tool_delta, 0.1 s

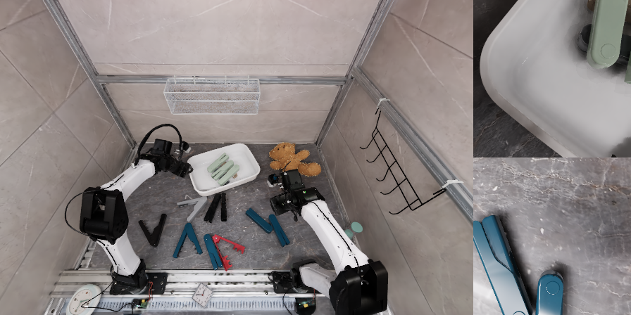R 172 744 375, -19 91 37, 91 2 42, 29. L -243 752 573, 35 80 49, 85 -4 -53, 67. Camera 884, 1 76 65, 100 -1 0

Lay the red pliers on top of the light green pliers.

R488472504508502489499 L471493460500497499501
